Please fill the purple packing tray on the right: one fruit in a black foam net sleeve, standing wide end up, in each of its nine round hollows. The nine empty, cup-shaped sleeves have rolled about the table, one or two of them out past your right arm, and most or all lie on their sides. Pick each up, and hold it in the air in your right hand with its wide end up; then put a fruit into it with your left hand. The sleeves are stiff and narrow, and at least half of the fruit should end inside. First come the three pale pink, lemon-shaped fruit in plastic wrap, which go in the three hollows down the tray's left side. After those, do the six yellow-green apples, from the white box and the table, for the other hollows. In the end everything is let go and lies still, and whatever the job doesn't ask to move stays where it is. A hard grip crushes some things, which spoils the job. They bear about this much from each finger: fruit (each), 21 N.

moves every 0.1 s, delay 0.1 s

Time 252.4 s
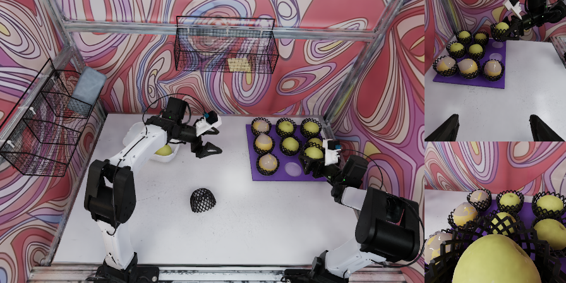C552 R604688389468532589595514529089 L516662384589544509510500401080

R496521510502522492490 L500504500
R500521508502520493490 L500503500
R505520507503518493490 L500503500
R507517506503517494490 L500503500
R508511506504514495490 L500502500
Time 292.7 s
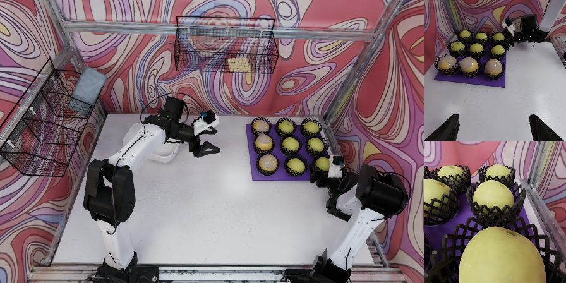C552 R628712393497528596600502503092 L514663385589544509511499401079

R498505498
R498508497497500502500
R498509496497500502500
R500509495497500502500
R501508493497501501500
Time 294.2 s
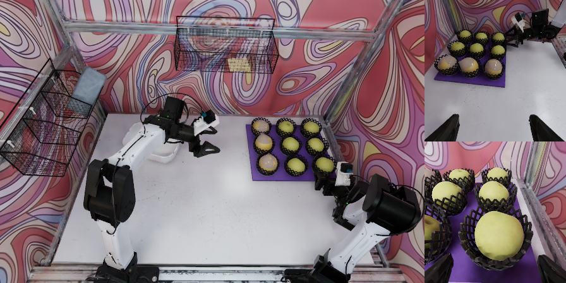C552 R628707380496530595600504503095 L514663385589544509511499401079

R493485479485499505500
R495483482485499503500
R499476489490499500500
R503470494494500497500
R503478495496500497500
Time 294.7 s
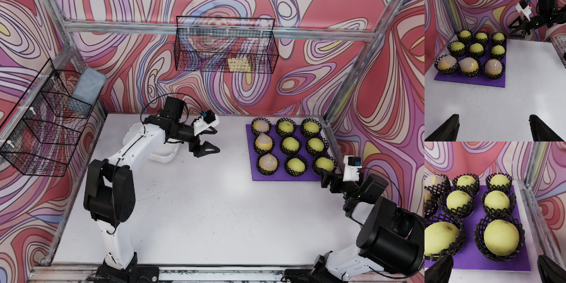C552 R627693376495538592600505504095 L514663385589544509511499401079

R503485495496501498500
R503493495496501499500
R503495496497502499500
R504494497
R505492498500502497500
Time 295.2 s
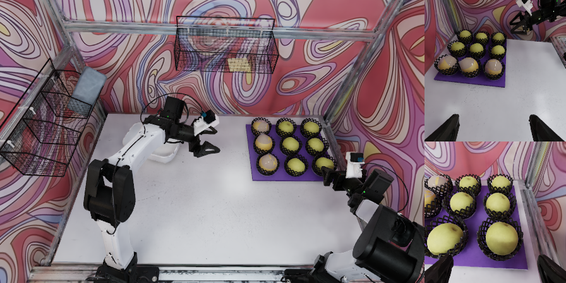C552 R627690375494542591600505505095 L514663385589544509511499401079

R505490499501502497500
R505489499501502497500
R505490500502501497500
R504494500
R502499500
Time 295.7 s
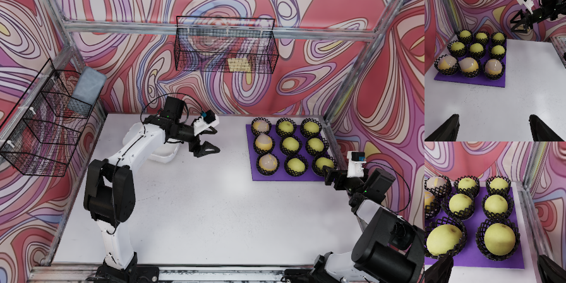C552 R628688375495541591600503504095 L514663385589544509511499401079

hold
hold
hold
hold
hold
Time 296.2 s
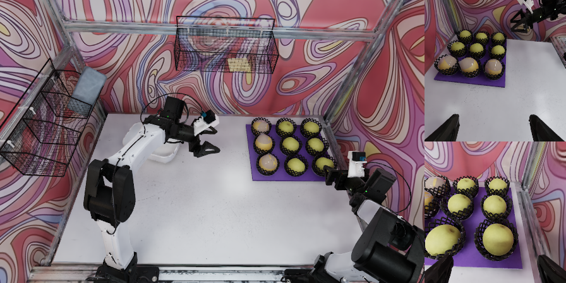C552 R628687375496541591600502504095 L514663385589544509511499401079

hold
hold
hold
hold
hold
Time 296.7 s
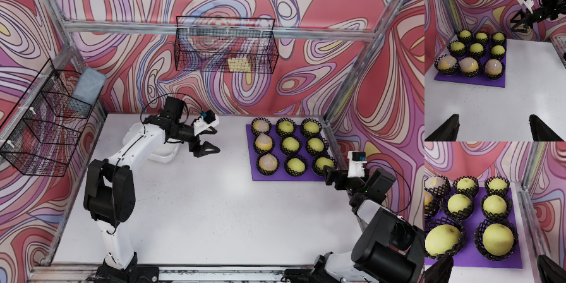C552 R628687375496541591600502504095 L514663385589544509511499401079

hold
hold
hold
hold
hold
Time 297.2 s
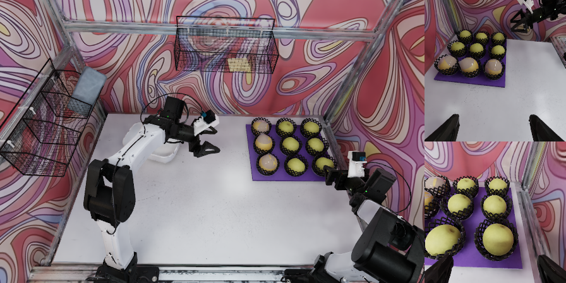C552 R628687375496541591600502504095 L514663385589544509511499401079

done
